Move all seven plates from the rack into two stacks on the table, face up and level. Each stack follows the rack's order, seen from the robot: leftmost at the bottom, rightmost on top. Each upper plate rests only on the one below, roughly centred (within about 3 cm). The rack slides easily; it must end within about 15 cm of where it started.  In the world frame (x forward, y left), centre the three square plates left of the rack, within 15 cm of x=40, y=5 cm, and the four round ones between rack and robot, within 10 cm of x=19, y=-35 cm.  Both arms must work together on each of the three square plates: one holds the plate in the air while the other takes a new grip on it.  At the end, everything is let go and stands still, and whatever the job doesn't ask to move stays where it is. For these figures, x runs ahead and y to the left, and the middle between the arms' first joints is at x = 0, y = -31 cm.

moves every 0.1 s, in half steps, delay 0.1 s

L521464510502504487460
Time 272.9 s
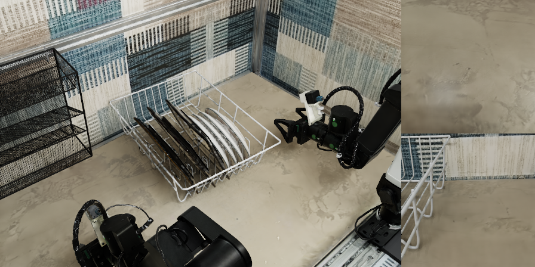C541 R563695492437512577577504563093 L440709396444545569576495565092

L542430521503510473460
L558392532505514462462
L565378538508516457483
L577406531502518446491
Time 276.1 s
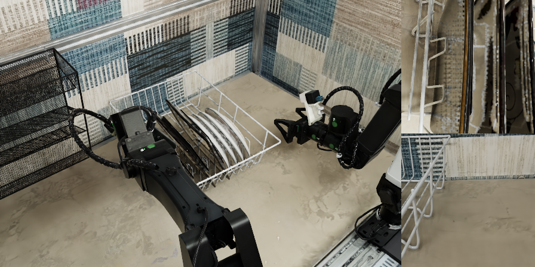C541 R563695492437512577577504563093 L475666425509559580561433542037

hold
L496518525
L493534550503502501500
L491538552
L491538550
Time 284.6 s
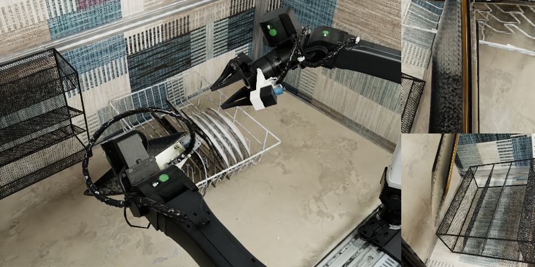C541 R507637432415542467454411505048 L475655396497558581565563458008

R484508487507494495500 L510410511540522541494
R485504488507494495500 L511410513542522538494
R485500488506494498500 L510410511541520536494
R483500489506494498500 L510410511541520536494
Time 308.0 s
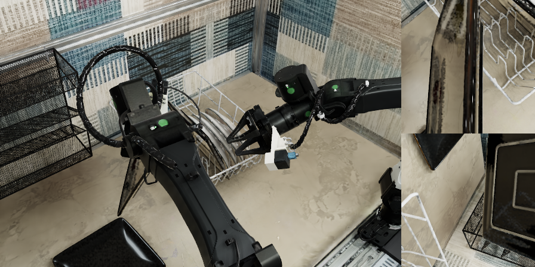C541 R517660424413545477457411487047 L476646405494568574598519490007

R488456509485492488500 L496436495540538568494
R486460507484492487500 L499432498542540570494
R484458508484492487500 L502434499544544569494
R483456511484492487500 L503434501544544569494
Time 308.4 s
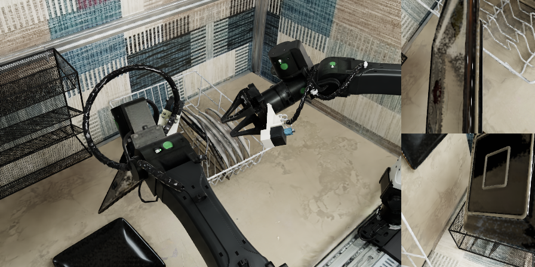C541 R513649427415545473456411490047 L476649400493564577589539476007

R484458510484492487500 L503432501544544567494
R493480505487494488500 L502424510542536557494
R496486501487494488500 L504422511543534554494
R496490499487494488500 L505424513542532551494
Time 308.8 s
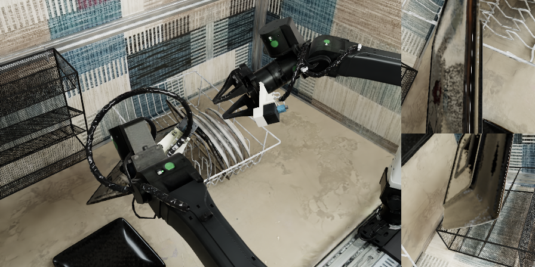C541 R509642430416545471455411492047 L476651397494561579578553466007

R491482503488496490500 L506426511541530549494
R494488502488496491500 L504426511539526543494
R492500496490496491500 L502424512539526543494
R489510493490498491500 L502424512540524541494
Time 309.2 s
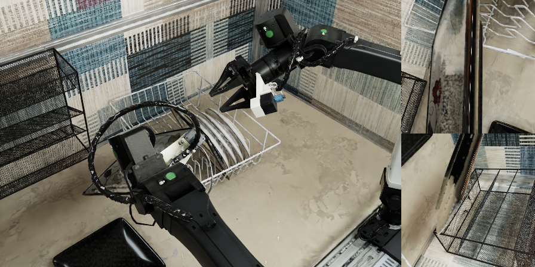C541 R508637431417546468454412494047 L477653396495558581568562460007

R485512493491498493500 L504424511540524541494
R484514491491498493500 L507426512540522539494
R482510492492498495500 L507424512539522537494
R481506490492498495500 L505424513537522538494
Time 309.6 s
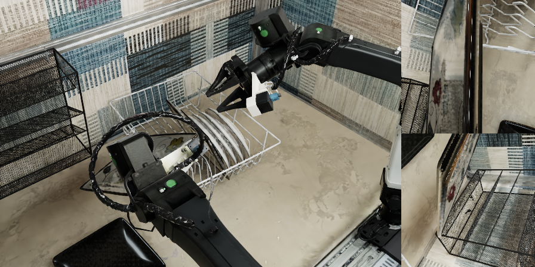C541 R506638432418547468452412495047 L477654395496556583561567457007

R485506488492498495500 L503424514538520535494
R490506489492500495500 L504424516537518531494
R497508491492500495500 L504422518536516527494
R497508492494500496500 L504422518535514526494
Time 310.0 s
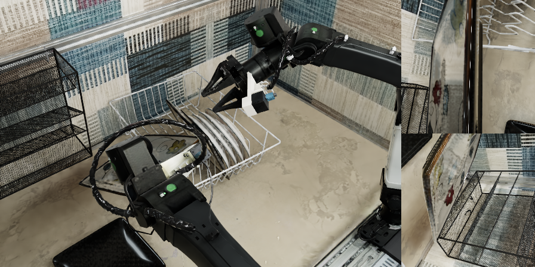C541 R504638431418547467452412495047 L477654394497555584555571456007

R498508494494500496500 L502422518534512524494
R498508494494500496500 L502422518536512523494
R498508494494500496500 L502424518534510522494
R499508496 L498434518528508519494
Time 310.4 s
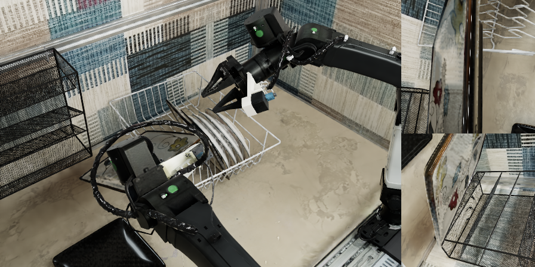C541 R503638431418547467452413496047 L478650394498550587551575458007

R499506496 L494452517523506515494
L489466517515502512494
L488476513512500509494
L489484510507498508494
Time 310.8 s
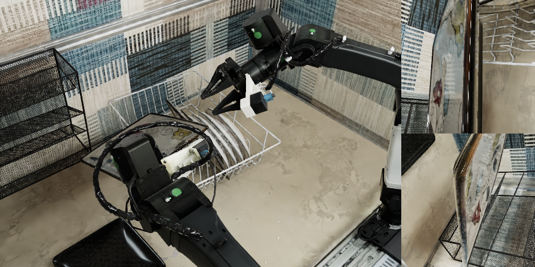C541 R503639430419547466450413498047 L479645395499543590546580463007

L490490508504498505494
L493496505
L494500502
L496504501
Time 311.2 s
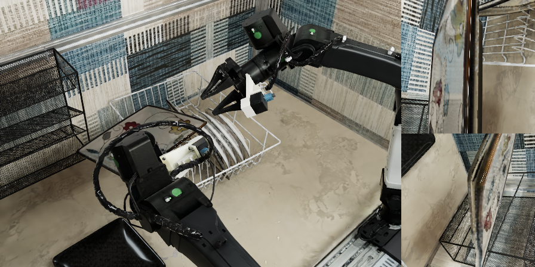C541 R503639430419547466450413498047 L478644396498540592545582465007

L496504501
L496502499
hold
hold
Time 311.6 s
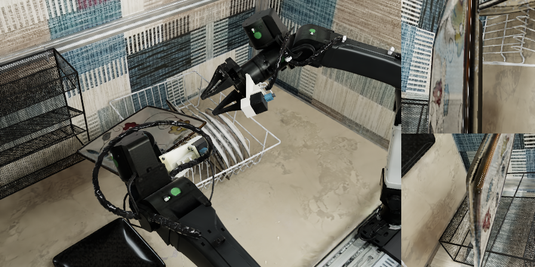C541 R503639430419547466450413498047 L478644396498541591545582465007

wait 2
R474510493501494504500
R448520485501490508500
R438524482502488510500
R434524484502490512500
R441510485503492514500
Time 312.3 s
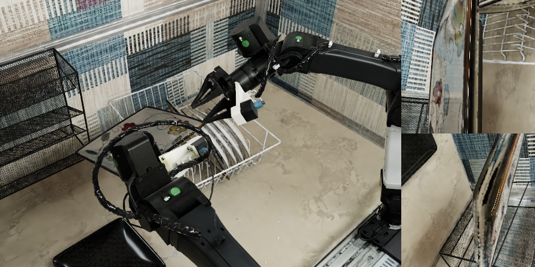C541 R496646427421548461449414497047 L477644396497541591545582465007

R454494489504494516500
R460490489503496514500
R464490490502498512500
R467494491502500510500
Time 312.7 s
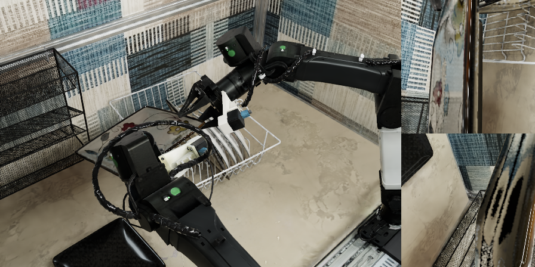C541 R490647425421545459453412494047 L477644396497541591545582465007

R475496494503502508500
R477496500502504506500
R477496502502504506500
R476496504502506506500
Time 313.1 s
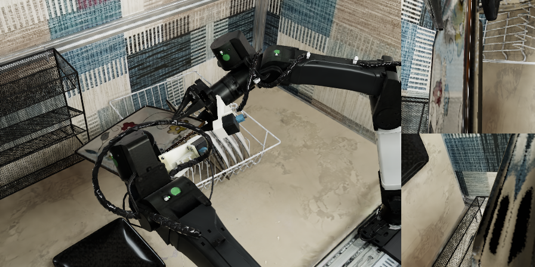C541 R487648422421544457454412494047 L477644396497541591545582465007

R475500503502506506500
R474502503502506506500
R477500506504506505500
R482496509504506505500
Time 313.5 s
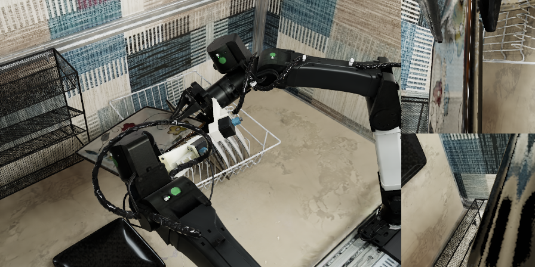C541 R485649421421544457454411494047 L477644396497541591545582465007

R485494512504506505500
R490492512504506505500
R489494510504506505500
R489496510503506503500
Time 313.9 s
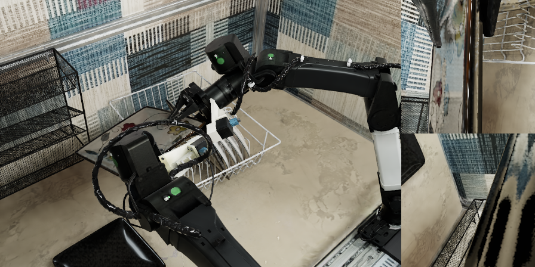C541 R484649421421544457454411494047 L477644396497541591545582465007

R491496510501506504500
R494498507
R497498503
hold
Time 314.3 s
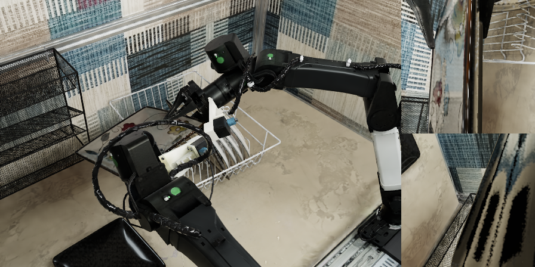C541 R483648422419542460456410494047 L477644396497541591545582465007

R502504499
R502504499
R504506499
R504506499
R504506499
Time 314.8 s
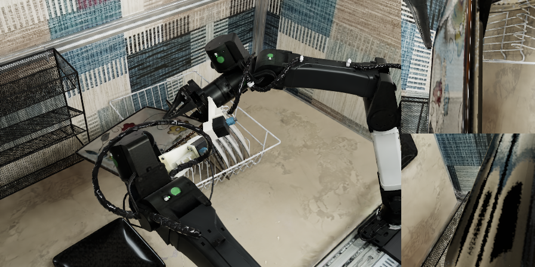C541 R483648422419542460456410494047 L477644396497541591545582465007

hold
hold
R502496499
R502496499
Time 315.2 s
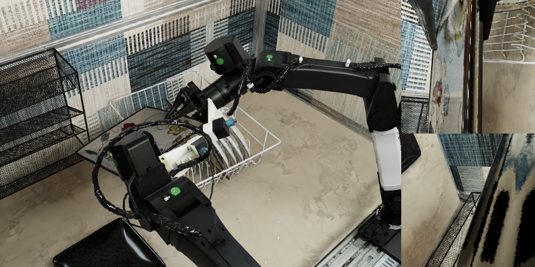C541 R483649422419543460455411494047 L477644396497541591545582465007

R502496499
R502496499500500500460
R502496499500500500460
R502496499500500500472
R502494499501498502489
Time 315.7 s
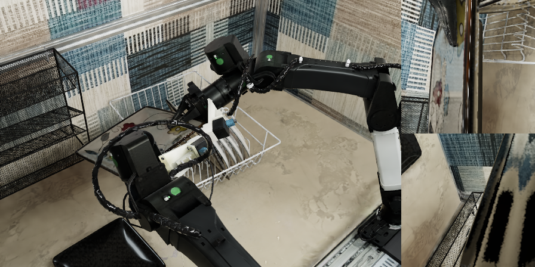C541 R483649422419543460455411494011 L477644396497541591545582465007

R502494499501500502489
R502494499501498502489
R502494499
R502494499
R502496499
R502496499
R502496499
R502496499
R502496499
R501496497
R501496497
R501496497
R502496499
R501496497
R501496497
R501496497 L500500500500500500530
R502496499 L500500500500500500530
R499496498 L502504499499500498522
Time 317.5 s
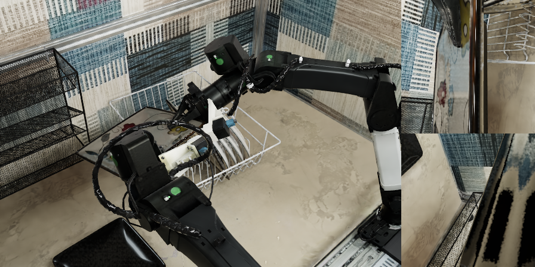C541 R484650422420545459453412495011 L477642397497538592542584467035

R496488499 L503520497495498493500
R496488499 L503520497495498493500
R494488502 L503520497493498494500
R494490502 L501520497493498494500
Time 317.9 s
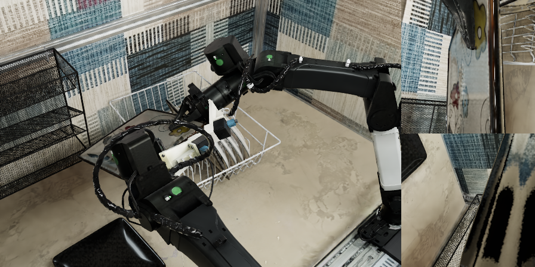C541 R484650422420544459453412495011 L477641397497538593541585467036

R494490502 L502510470493498492500
R496490501 L502498442493498492500
R496490501 L504496441493498494500
R496490501 L510488456491494480500
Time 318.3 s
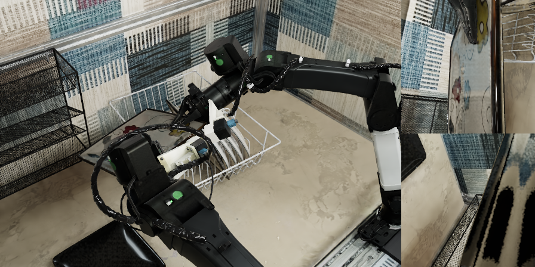C541 R484650422420544459454411494011 L476639391495536593542585469036

R496492501 L513486478488490466500
R484508480504504505490 L510488498485484452500
R472522457507506506490 L509502512483480440500
R470512460505506509490 L506544511474482441500
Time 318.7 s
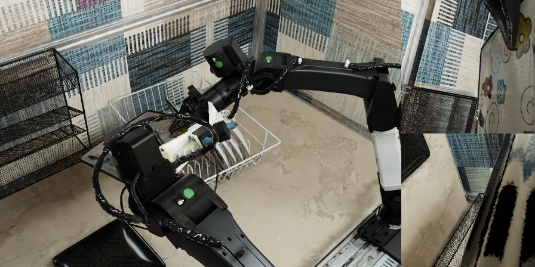C541 R483655421421548461451413492011 L479625390494529595548585477037

R460500449505506515490 L500556513470478436500
R448490451506508523490 L495556517467474433500
R449480472505510526490 L496556512469478443500
R446492469504512524490 L497548510471476443500
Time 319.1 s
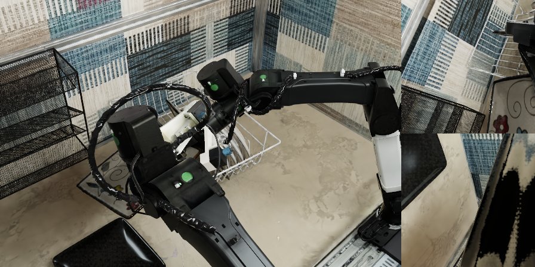C541 R481661410422551463450414486011 L479623394495533594565572478037

R442500464504514522490 L498548511469474439500
R448490474502514523490 L497550510468478448500
R445498467502514523490 L497552514467476444500
R444502463503514525490 L497554514465474440500
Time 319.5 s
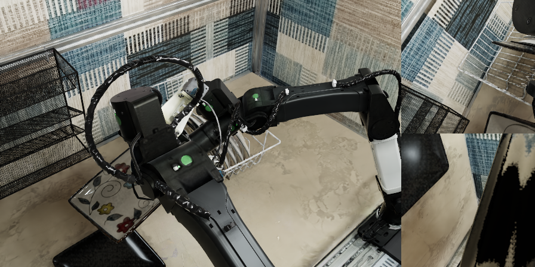C541 R477669404422552467451415482011 L479620397495535594578560482037

R449486478501514525490 L497558510468478448500
R447494477501516527490 L498560511467476446500
R444502476502516529490 L498562513466474442500
R448486487500516530490 L500560513467478450500
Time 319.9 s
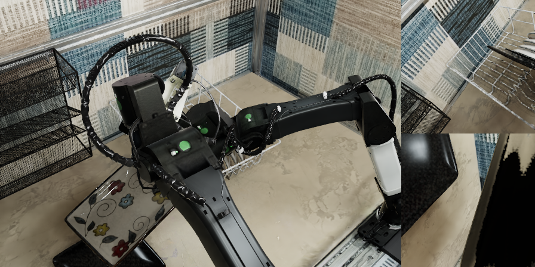C541 R474677399420553471451415479011 L480618401496538593589543487037

R446496486501516532490 L497564516466476448500
R448506485503516531490 L500570517465474445500
R450486493501516532490 L498568513468478452500
R451496494501516532490 L499574515467476450500
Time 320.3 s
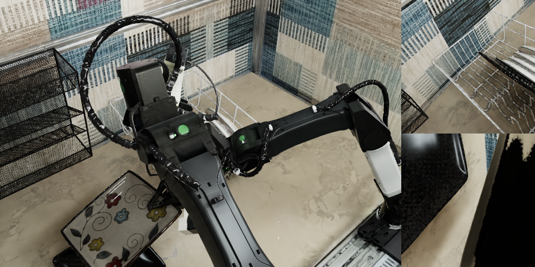C541 R471687395419553476452416476011 L481616405497540592596526492037

R452502496503516533490 L501578519466474447500
R453484500502514533490 L502574516466480455500
R451492501502514533490 L501580521467478450500
R453498500502514535490 L502588523466474448500
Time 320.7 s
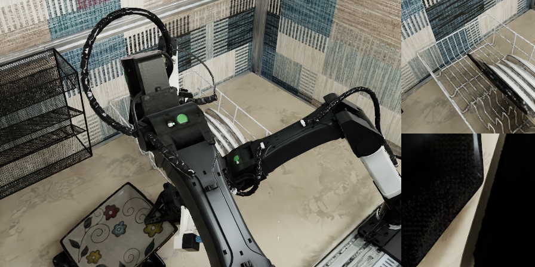C541 R469697394418554480452417473011 L482618409498543590600508499037

R452500498502514535490 L510600533466472442500
R454506497502514535490 L509610542467470440500
R459500498501512532490 L506626547467470440500
R460492502499512532490 L506638551467470440500
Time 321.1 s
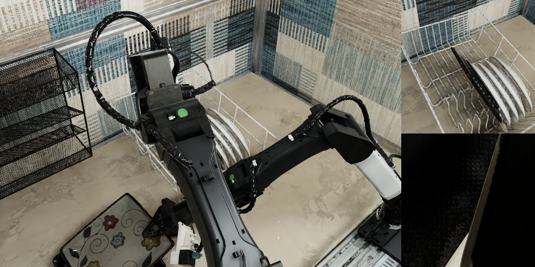C541 R467707393417553484453417471011 L485622414501546589599486506037

R461468504497512533490 L501620538469474456500
R466472506496512529490 L503616537472474457500
R469482509495512527490 L504616541473474456500
R473480508494510525490 L503610533474478463500
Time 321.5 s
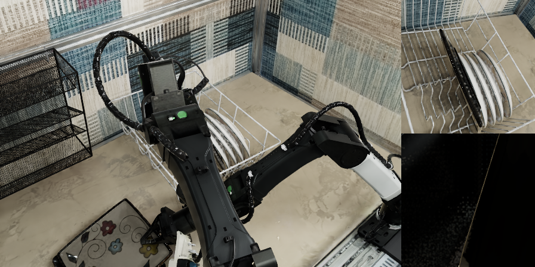C541 R465712392414549485457415469011 L488633421504549587592463516037

R476490509494510524490 L505620537471478462500
R478498510494510519490 L507624538472476459500
R480496509494510517490 L507616530472478465500
R482504509495510515490 L508624533471478462500
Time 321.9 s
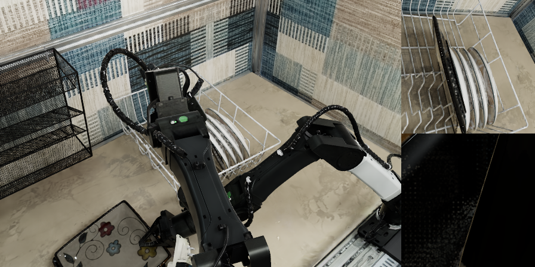C541 R464714392412545484461413469011 L491643428508550586582448523037

R484510510494510513490 L506620534473476461500
R484512510494510513490 L507614530472478465500
R487514511495510510490 L504612528471482472500
R490516512496510508490 L501604525473486480500
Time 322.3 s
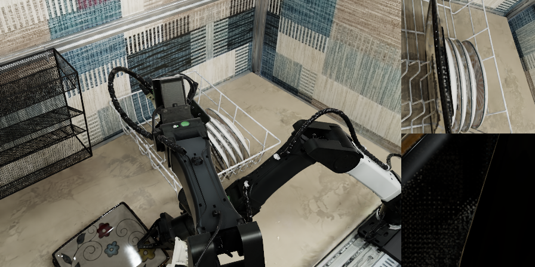C541 R463715391411542484463412470011 L492649433510550586572437528037

R491518512496510508490 L499600522473488484500
R492518514498510505490 L502602516472490489500
R494518513498510505490 L500598511471490491500
R494520513499510503490 L500596506471492491500
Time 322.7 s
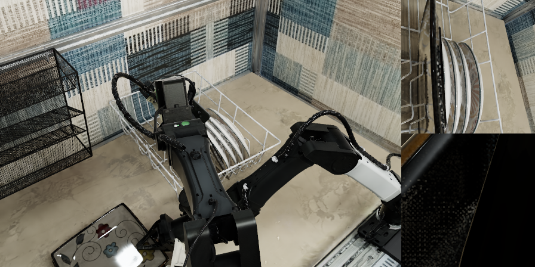C541 R463716391410541484465411471011 L493653439511549587566431530037

R494520513499510503490 L499594503472492493500
R494522513499510503490 L499596503470492494500
R494524513499510503490 L501598502470492494500
R497524514499510503490 L500598500470492494500
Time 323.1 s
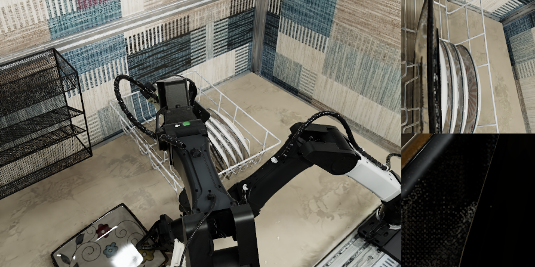C541 R463716391410540484465411472011 L494654441511548587564430531037

R497522514501510502490 L496594495471494496500
R497522514501510502490 L497590491469494496500
R497522514500510500490 L496588489470494498500
R497522514500510500490 L496588489470494498500
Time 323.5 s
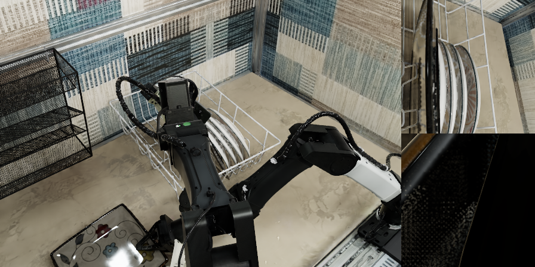C541 R462716391409539484466410473011 L494655442511548587563429531037

R498520511500508500490 L495588487470496498500
R500518511502508499490 L497588486470496498500
R502514510503506497490 L499582485471496498500
R503514508503504497490 L500562483476498498500
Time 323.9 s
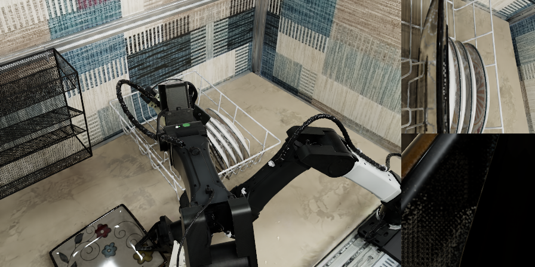C541 R462717392408537485467409474011 L493662442510553584562431536037

R503512508502502495490 L501534485485498499500
R505512507502502495490 L500514489491500499500
R504512505 L502506493
R504512505 L502502495
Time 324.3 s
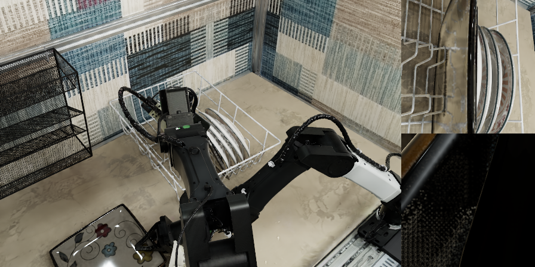C541 R462717392408537485467409474011 L493666440510559580561433542037

R504512505
R504512505 L500494500
R504512505 L501494502
R503512503 L501494502
R503512503 L501494502
R503510501 L498494501
R503510501 L498494501
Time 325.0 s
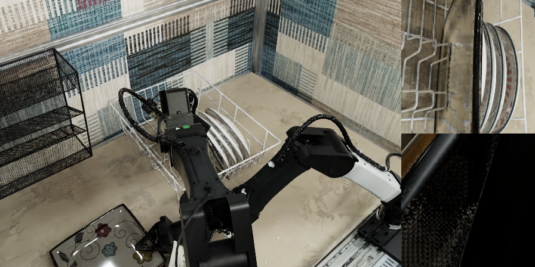C541 R462717392408537486467409474011 L493667440510560580562433542037

R504510501 L498494501
R503510501 L498494501
R504510501 L498494501
R504510501 L501494502
R504510501 L501494502
R504510501 L500494500
R504510499 L498494501
R504510499 L498496501
R504508499501500497514 L504510524503500503500
R503508501501500497511 L509524548506500504500
R513506502509500488509 L511532560506500504500
R519494495511496483500 L509540565
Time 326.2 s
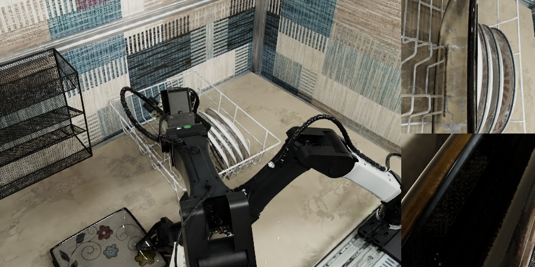C541 R462719393409540489465411471022 L495669444510559580563434541037

R550490497511496479500 L503528554
R575488502511496477500 L500512547507498502500
R592478502503496486500 L499504539507498502500
R595470497498494494500 L501506538506498500500
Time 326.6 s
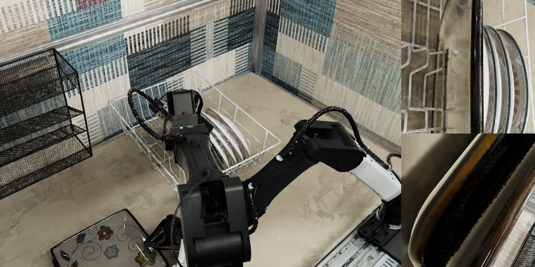C541 R470719396413549494456417465022 L496674449510559580564434541037

R562460488491494503500 L500508530
R553450487489494510500 L502514529
R539432484485494518500 L501514527
R541424483484494521500 L501514527
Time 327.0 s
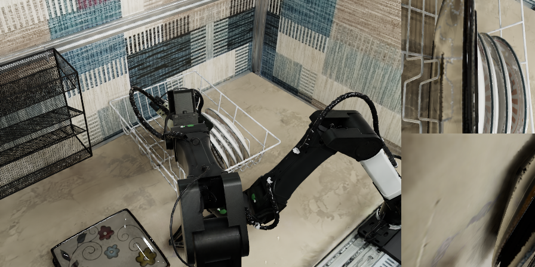C541 R486722399418557496449423462022 L496675453509558581564434539037

R516418479483494523500 L502512523
R507418478481494524500 L503510520
R507426478481494524500 L503508520
R513434478482494520500 L503508520
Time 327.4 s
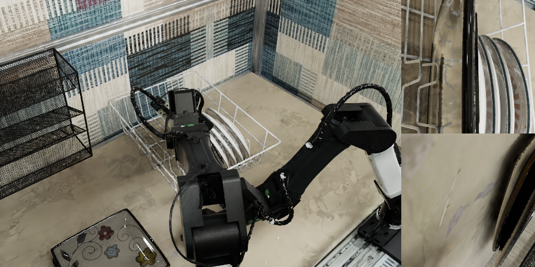C541 R491718400416554496451421462022 L496676455509558581564434539037

R509434478482494520500 L501510519
R503432478482494520500 L500510517
R503434478482494520500 L502510516
R504438477482496520500 L502510516
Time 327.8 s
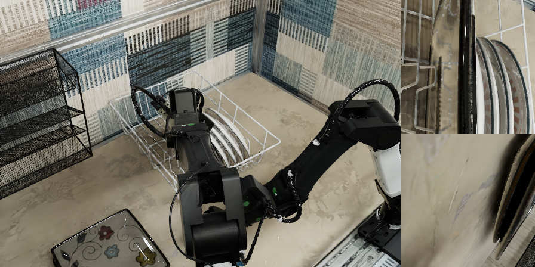C541 R494717400416553496452421462022 L496677456509558581564434539037

R504440477482496520500 L502510516
R502440476482496520500 L501510515
R496440476482494520500 L500508513
R489440476481494518500 L502506512
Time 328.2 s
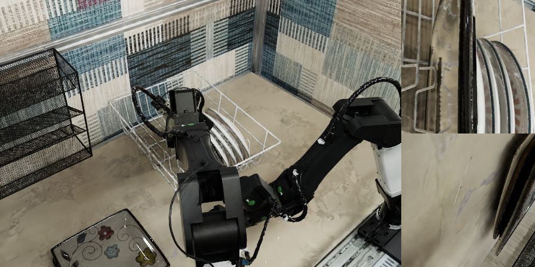C541 R497716400415553495453420462022 L496677456509557581564434539037

R487442477481494518500 L502506512
R487444477483496517500 L502506512
R488446479483496517500 L502506510
R488446479483496517500 L499506504
